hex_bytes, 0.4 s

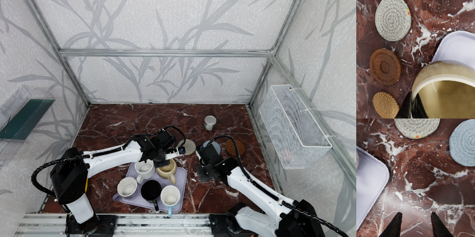R 125 783 330, -15 92 36, 93 0 38, 40. L -61 770 394, 21 92 33, 19 30 -94, 6. Camera 877, 0 77 64, 100 0 0

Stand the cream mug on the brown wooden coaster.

80080080080080080092E7FE7FB7FE800800800FFF
